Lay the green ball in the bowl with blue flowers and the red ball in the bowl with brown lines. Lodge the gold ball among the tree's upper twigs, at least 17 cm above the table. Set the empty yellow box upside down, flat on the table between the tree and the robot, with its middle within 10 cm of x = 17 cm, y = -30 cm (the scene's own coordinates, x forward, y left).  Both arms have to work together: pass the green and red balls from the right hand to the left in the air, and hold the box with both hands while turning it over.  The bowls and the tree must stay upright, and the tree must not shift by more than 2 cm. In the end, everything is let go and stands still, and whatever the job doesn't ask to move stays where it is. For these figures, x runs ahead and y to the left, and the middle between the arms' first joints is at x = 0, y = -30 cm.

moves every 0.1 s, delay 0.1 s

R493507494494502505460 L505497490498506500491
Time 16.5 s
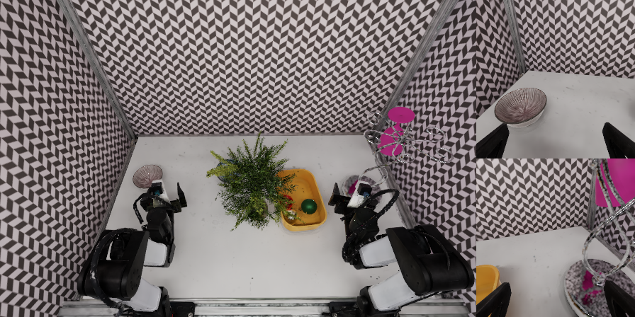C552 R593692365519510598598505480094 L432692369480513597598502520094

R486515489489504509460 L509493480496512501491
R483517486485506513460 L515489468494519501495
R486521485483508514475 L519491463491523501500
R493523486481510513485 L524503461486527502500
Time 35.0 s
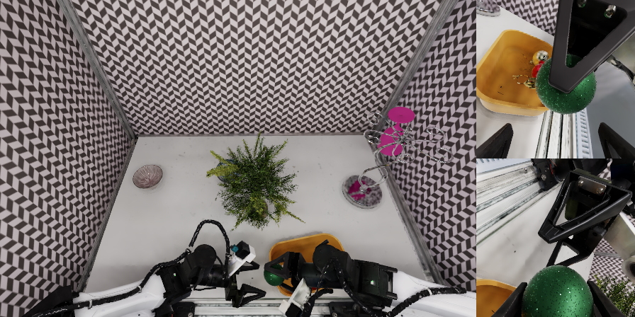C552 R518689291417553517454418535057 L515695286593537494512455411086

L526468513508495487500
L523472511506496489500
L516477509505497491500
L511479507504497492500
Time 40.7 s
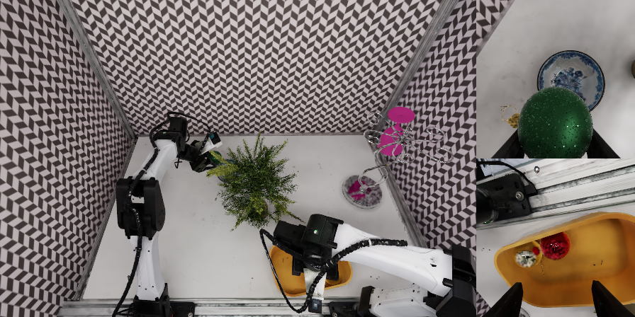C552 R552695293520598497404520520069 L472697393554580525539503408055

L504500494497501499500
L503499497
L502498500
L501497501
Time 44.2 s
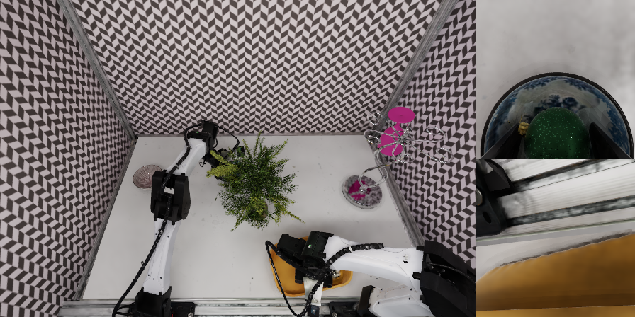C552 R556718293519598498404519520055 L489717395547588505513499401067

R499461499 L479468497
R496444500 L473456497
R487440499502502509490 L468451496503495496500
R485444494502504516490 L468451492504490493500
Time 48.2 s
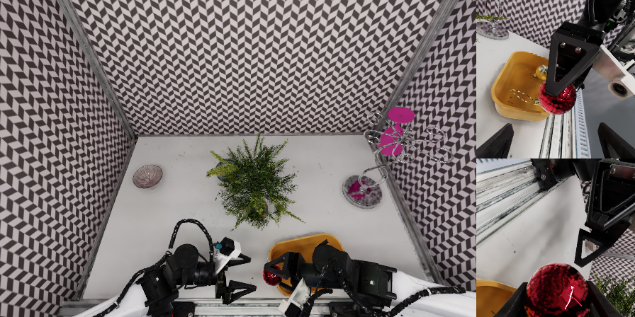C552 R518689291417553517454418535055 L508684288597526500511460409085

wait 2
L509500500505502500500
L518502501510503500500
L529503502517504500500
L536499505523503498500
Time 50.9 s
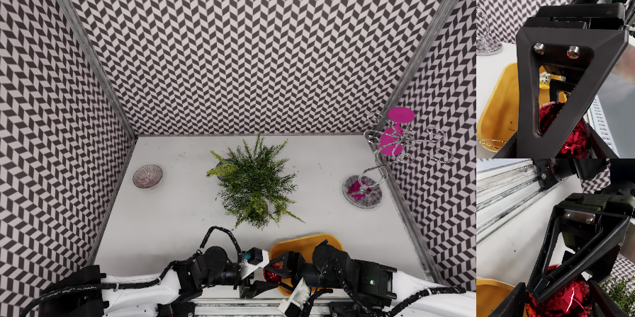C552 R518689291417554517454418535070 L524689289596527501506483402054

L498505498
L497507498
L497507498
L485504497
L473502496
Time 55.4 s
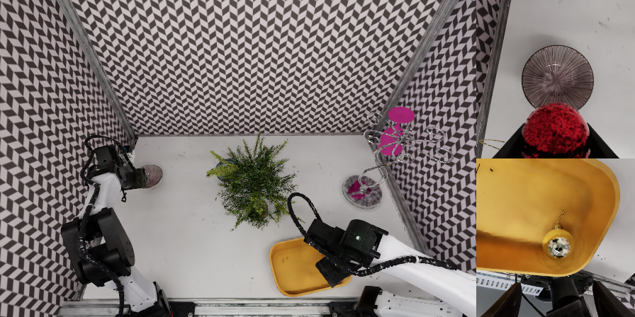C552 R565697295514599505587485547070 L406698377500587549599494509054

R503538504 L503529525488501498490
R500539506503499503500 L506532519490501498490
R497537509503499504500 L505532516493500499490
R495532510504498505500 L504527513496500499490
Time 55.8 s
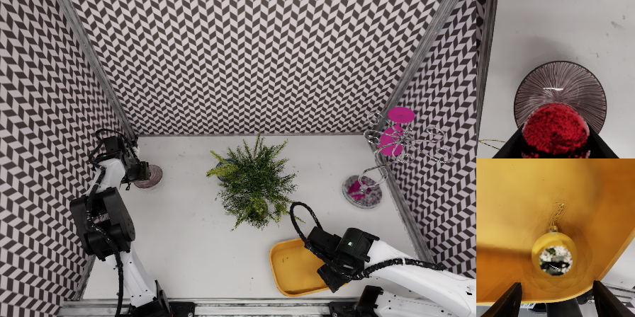C552 R569709293518598502587483547070 L405706386502591540599494510054

R495529510503498505500 L503522513
R495523509503498504500 L502515514
R495519508502498503500 L502511515
R494511506502498503500 L502506512503500501490
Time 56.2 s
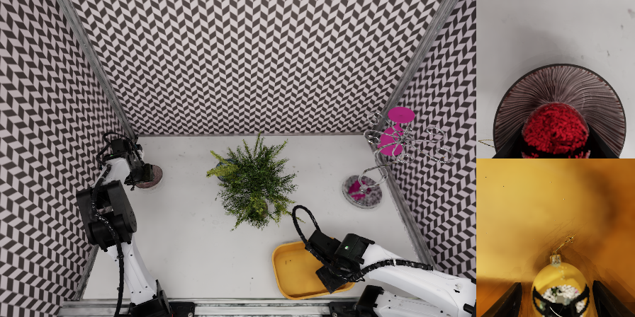C552 R570718295516599504587484546070 L406714389503593536599493510054

R495506504501498502500 L502502509
R496503503 L502500506
R497502502 L502500504
R497502501501499501477 L502501503501501501516
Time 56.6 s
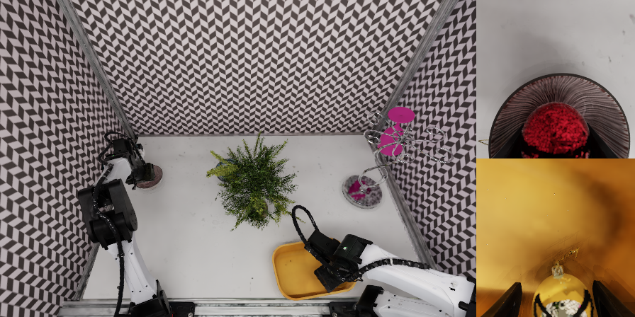C552 R569719296514599505587485547070 L406715391502593538599493511054

R498502501500499501477 L503501503501501501516
R498502500500499501487 L503501502501501501512
R499502500500500501492 L502502501
R499501500500500501492 L501502499
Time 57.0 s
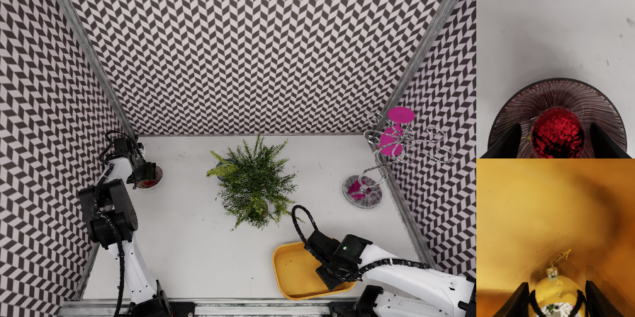C552 R569719296514599506587485547056 L406715392502592539599494510068

R499501500500500501492 L500503498
L500503497
L500503497
R499490498 L500494490
R498479498 L500484484
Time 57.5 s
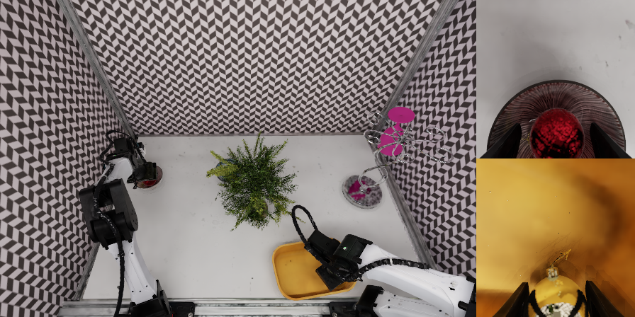C552 R569720296514599506587485548056 L406715392502592539599494510068

R495461498 L500470477
R493445498 L501454472
R492436497503499504490 L500449468505500501500
R495434495505498506490 L502453464509500501500
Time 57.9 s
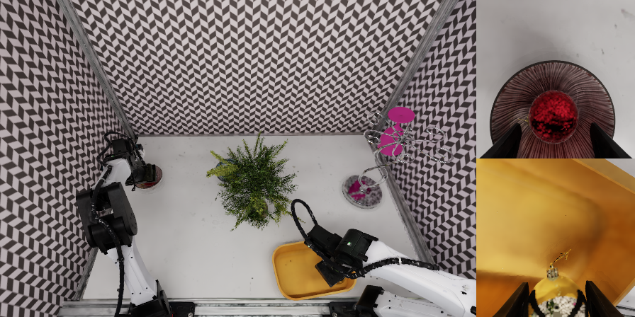C552 R566709298511599508587486548056 L407710386502592538599494510068

R495435497510496511490 L521471459507499495500
R493435501514495515490 L538483458506497490500
R492442504515494516490 L552489461505496486500
R491448507514494514490 L559489462506494483500
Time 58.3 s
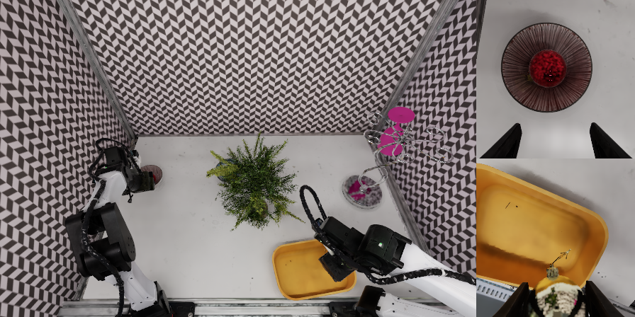C552 R561690299496598521586493551056 L413704372504591541599490513068

R486444513516493515490 L562488463506493482500
R480435518519492518490 L560488462507492481500
R475424522523492522490 L559489462506492480500
R472418524526492525490 L558490462506492479500
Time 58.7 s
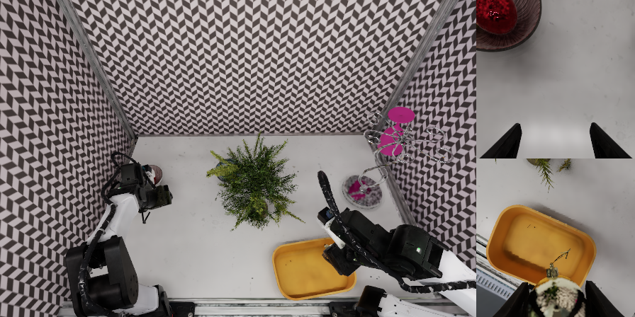C552 R557673303479592534583498556056 L433704357516589543595475517068

R469416525527491526490 L547490470505493481500
R468414525527491526490 L537491478504493484500
R467411525528491527490 L529491484503494486500
R466407523529491528490 L528493484503495487500
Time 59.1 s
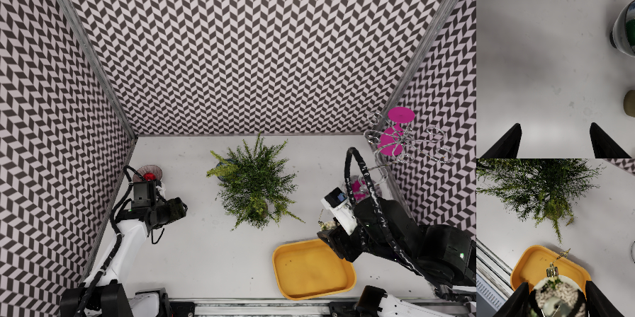C552 R549651310457574552578502562056 L448703346527585546589460521068

R466406521529491528490 L538494475503496484500
R467404520529491528490 L548493466503497480500
R471415517525492524490 L557493460503497477500
R476427513521493521490 L558492460502497474500
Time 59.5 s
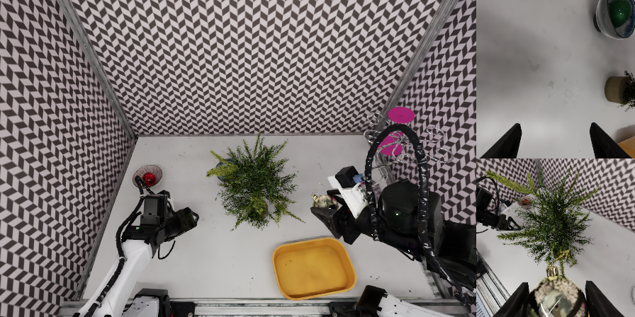C552 R541629316440548564573502568056 L461703336538580547583448521068

R485446506515495516490 L548493468501495477500
R492459501511496512490 L536493477500493480500
R496467498508497509490 L519492492500492487500
R498471498507498508490 L507492502501492492500
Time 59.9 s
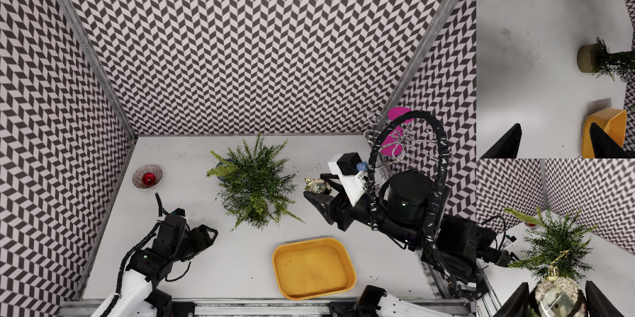C552 R536621320434536566571501571056 L478702322555570545571432519068

R499473497506498508490 L500492507501493495500
R499474497506499507490 L499493506502496497500
R500478498505499506490 L499494504502497498500
R500486499503499504490 L499495504502498499500
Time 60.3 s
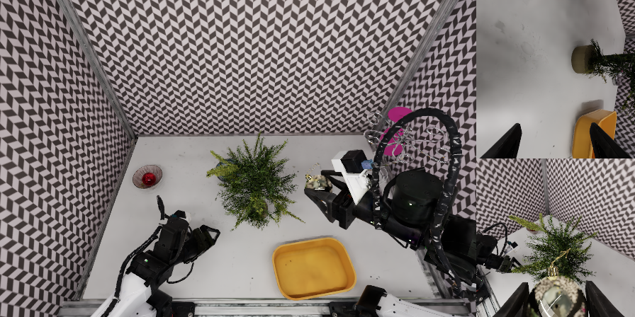C552 R536616319432531566570502571056 L479701323556568548567429523068

R500494500 L499495503
L500496502
L500496502
L500497501
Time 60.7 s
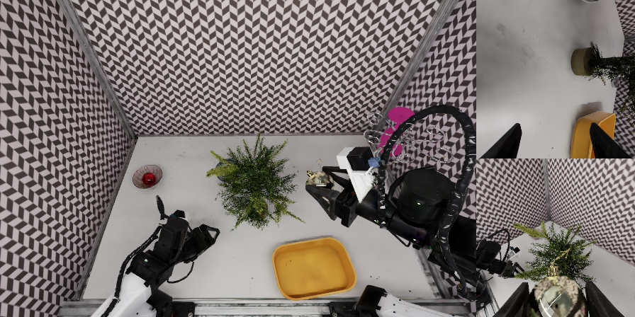C552 R536613319430527566569502572056 L478700323556567549566429523068

L500498501
L500498501
hold
L500498501
L500498501
L501498501
L501498500
L501498500
L501498500
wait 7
R492500508500499500490
R483499516499498500490
R469497529499495499490
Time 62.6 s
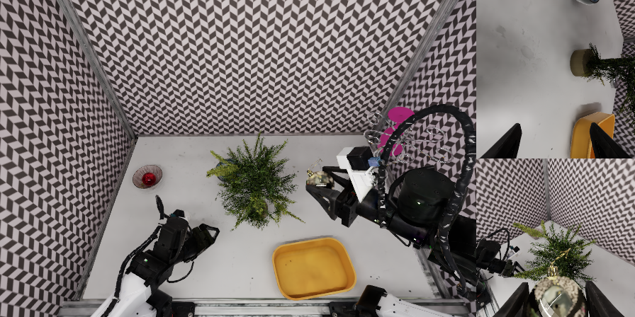C552 R535613320430528566569502572056 L478700324555567549566428523068

R457495539499493499490
R451493543500491500490
R449490542501490501490
R451488540502490502490
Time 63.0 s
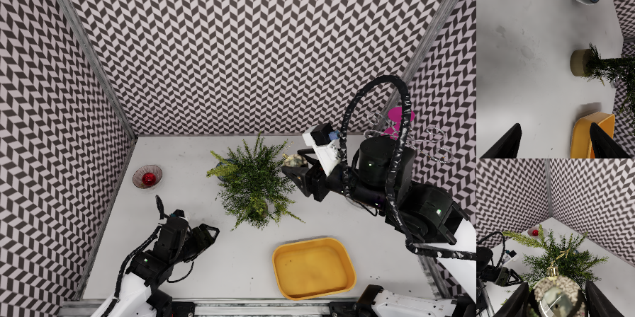C552 R523615334429535561566503575056 L478700324555567549566428523068

R453481537503490503490
R455482537503490503490
R455488537502491501490
R466502527500493500490
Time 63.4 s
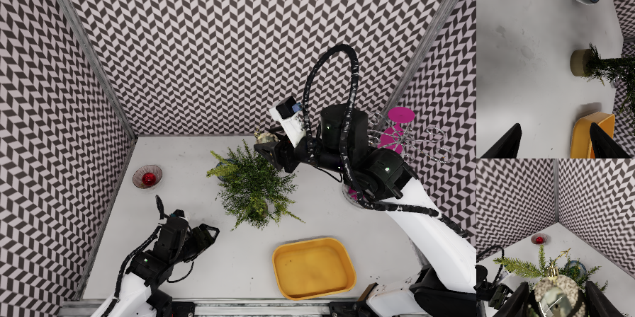C552 R508611348424534556560503580056 L478700324555567549566428523068

R476513516498494498490
R489522505497496497490
R494521502498497497490
R496526501498498497490
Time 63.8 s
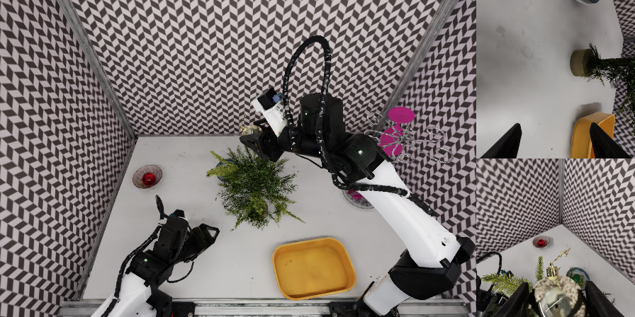C552 R501614354422535551556503583056 L478700324555567549566428523068

R497527500498499497490
R499521499
R501512497501499500490
R502500496503500502490
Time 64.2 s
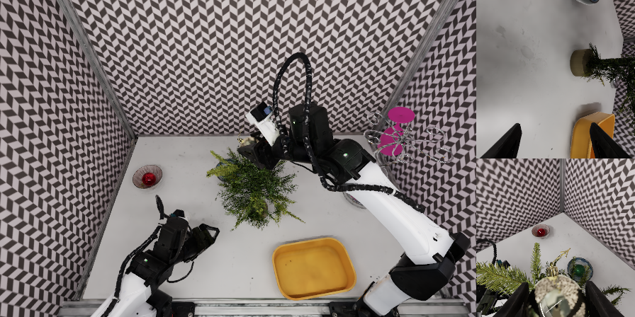C552 R500626355424543548555505583056 L478700324555567549566428523068

R501493497504500502490
R501493498503500502490
R500494498503500502490
R501494498502500502514
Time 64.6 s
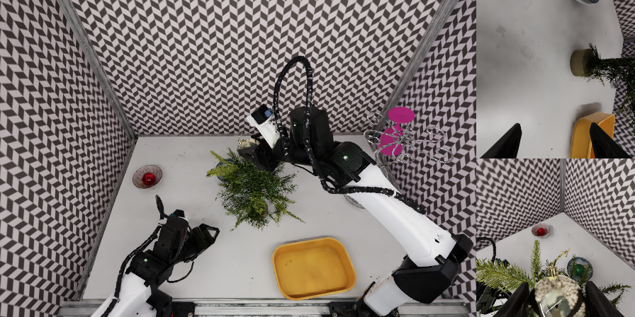C552 R501626354424543549555504583056 L478700324555567549566428523068

R500495498502500502514
R501496498502500501511
R501498498
hold
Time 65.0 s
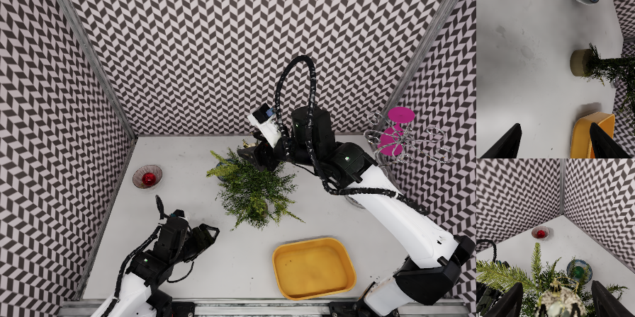C552 R501625354423540549555503583068 L478700324555567549566428523068

hold
R500502501
hold
R500491500501500502500
R500481500502500503500
R504471496503501505500
R509463491504502507500
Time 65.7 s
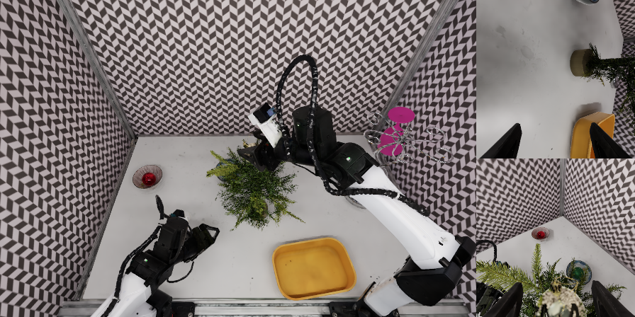C552 R501622354422538550555502583068 L478700324555567549566428523068

R524476477503507505500
R539487463502511505500
R551494452500514505500
R553494450501515506500
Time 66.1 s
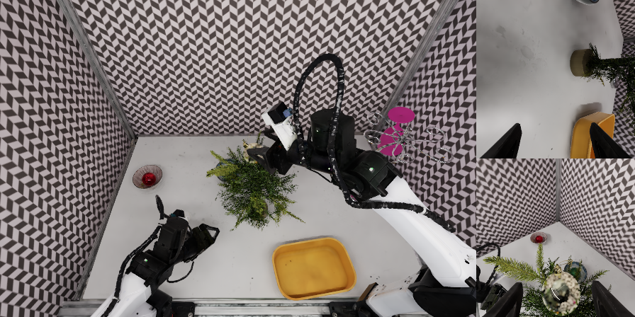C552 R509617346424534556559501580068 L478700324555567549566428523068

R552512465492513504500
R550537477482510501500
R540554490475506498500
R532562494471503497500
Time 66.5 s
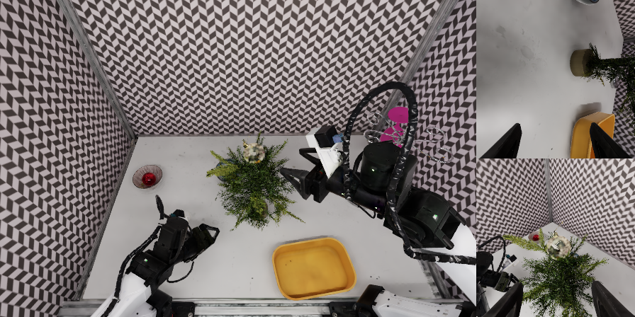C552 R527617332429530564568506573068 L478700324555567549566428523068

R517550493475499498500
R508536490481497500500
R511535486480497501500 L508500494500501497500
R519542485477498502500 L517500487500502494500
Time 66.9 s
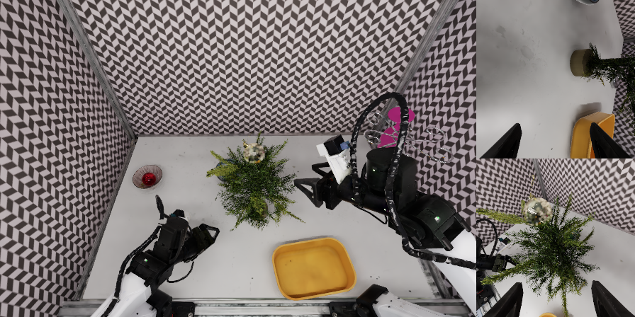C552 R535630332433544559571518568068 L478700323556567549566428523068

R532556483470500502500 L525501481499503491500
R536567479465499503500 L527505479497502489500
R537574473461499504500 L533509475494501487500
R534575469460498505500 L540508472493500485500
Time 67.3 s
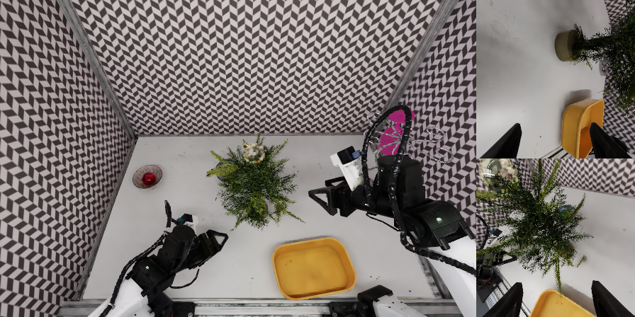C552 R548646331436556552575535556068 L487697316565561545561422517068

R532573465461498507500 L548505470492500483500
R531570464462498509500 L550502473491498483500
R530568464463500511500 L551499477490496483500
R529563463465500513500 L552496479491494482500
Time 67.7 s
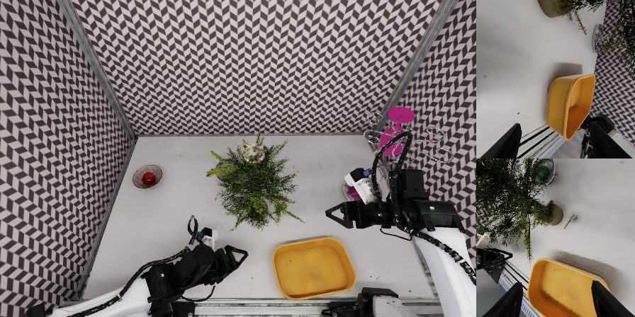C552 R564669326437570534578554532068 L504698303576556533553417518068

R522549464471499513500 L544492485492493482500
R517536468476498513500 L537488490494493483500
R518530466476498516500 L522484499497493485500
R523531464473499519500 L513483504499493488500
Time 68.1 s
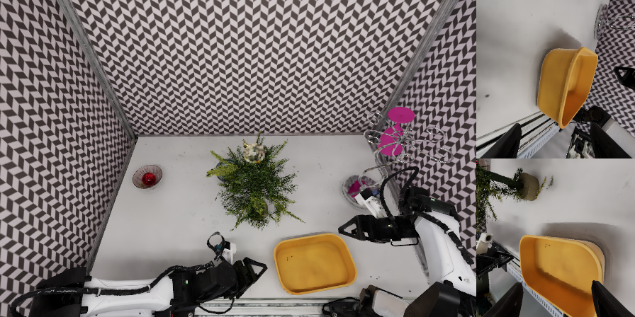C552 R576687319433572519574566511068 L516701295581552528546415525068

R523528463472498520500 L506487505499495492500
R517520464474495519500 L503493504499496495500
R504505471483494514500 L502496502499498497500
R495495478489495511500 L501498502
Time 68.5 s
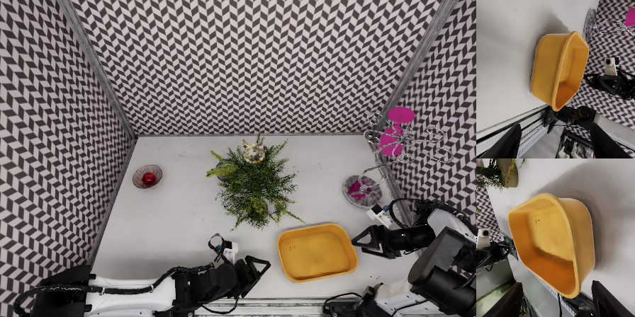C552 R586698313424565506564576492068 L519697296583546531539412527068

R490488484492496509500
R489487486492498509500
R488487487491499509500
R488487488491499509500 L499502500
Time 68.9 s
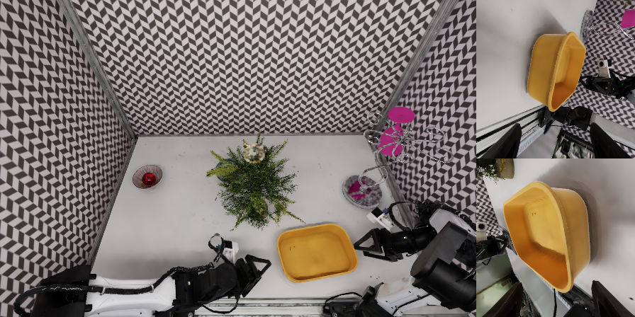C552 R587699311424564503564577494068 L519696296584545532537411528068

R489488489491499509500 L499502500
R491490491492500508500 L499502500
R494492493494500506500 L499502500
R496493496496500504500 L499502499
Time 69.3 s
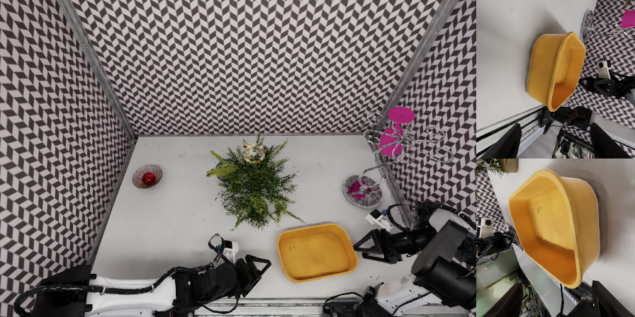C552 R585698309420560499560579491068 L519696296584545532537411528068

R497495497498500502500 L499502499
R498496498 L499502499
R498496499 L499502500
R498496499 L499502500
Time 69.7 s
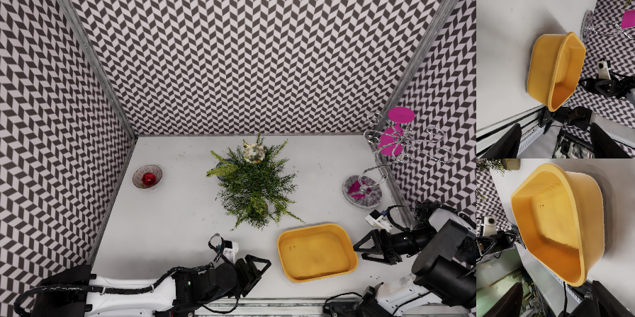C552 R585697308419559498559580490068 L519696296584545532537411528069

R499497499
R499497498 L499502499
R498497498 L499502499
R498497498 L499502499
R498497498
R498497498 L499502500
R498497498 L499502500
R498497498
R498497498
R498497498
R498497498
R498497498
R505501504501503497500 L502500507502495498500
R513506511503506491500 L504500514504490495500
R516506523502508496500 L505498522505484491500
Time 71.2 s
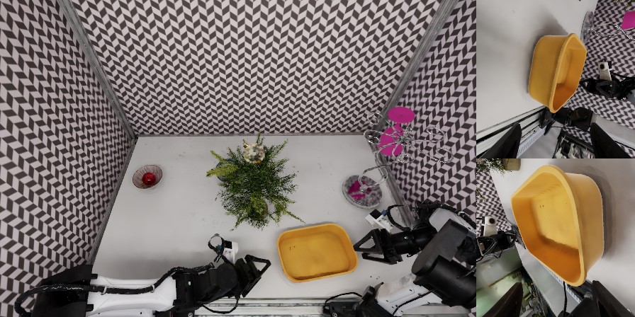C552 R585697309420560499559580489068 L519698297583545533537411528069

R518507534502508500500 L507493526506480486500
R517504538501507505500 L511483529507481484500
R514501536500506508500 L514476530507484484500
R508500525501505505500 L512474523506489486500
